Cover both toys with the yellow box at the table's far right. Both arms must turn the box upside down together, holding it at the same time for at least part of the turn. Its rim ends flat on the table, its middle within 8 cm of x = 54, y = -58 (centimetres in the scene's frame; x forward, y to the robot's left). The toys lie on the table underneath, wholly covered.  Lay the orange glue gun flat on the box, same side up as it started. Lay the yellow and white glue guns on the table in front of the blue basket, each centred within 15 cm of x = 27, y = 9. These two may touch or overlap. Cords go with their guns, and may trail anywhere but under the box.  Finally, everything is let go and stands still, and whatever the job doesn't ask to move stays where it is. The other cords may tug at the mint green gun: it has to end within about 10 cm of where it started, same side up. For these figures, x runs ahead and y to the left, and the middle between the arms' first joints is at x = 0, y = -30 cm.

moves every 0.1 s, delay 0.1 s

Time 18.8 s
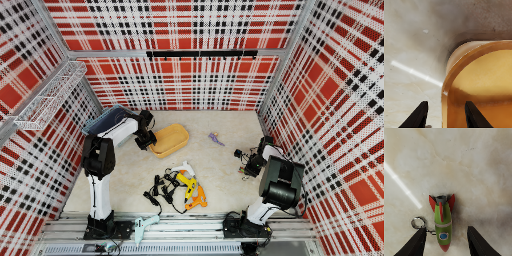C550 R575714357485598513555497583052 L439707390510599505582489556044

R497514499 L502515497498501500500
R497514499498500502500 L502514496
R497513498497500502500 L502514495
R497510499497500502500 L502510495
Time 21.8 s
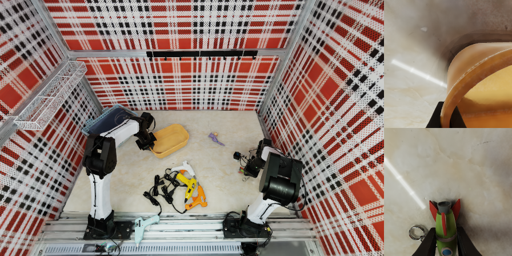C550 R574718355482598509557503582024 L439710389509600502582491556005

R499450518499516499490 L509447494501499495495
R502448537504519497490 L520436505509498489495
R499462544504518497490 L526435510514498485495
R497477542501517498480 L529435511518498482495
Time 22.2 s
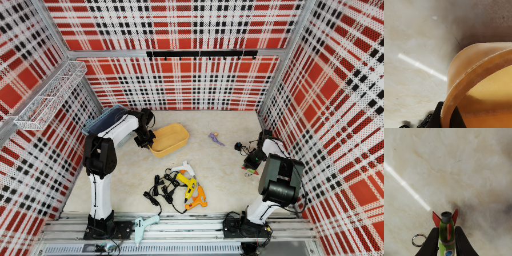C550 R573705363483598512566502575010 L440701387509600498582494557005

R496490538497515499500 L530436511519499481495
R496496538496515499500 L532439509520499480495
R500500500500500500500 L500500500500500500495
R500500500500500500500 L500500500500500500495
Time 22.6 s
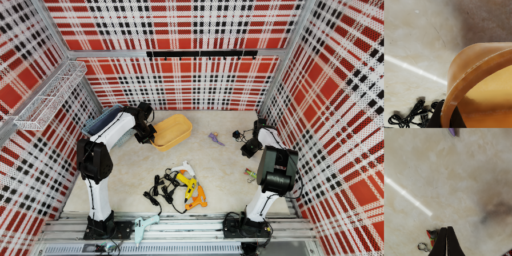C550 R570703376484598514574503568000 L446689387519598507580481556005

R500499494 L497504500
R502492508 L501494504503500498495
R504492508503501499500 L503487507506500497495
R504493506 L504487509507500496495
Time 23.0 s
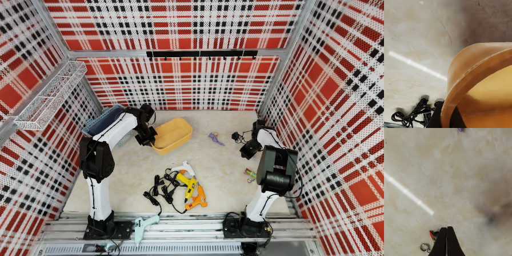C550 R569704374483598511573505568000 L445693384516599501581487557005

R504493506 L504486509507500496495
R504493506 L504486510507500496495
R503494505 L504487508506500496495
R502496503 L503487507506500497495
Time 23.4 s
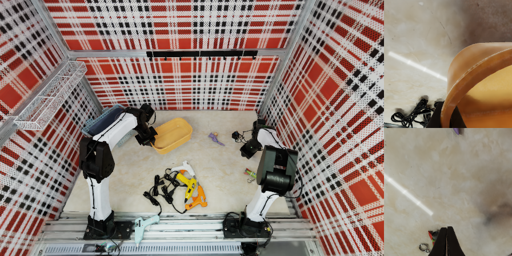C550 R570703375483598513573504568000 L445693385516599501581486557005

R501498501 L502488506505500497495
L502489504504500498495
L501493502
L500497501
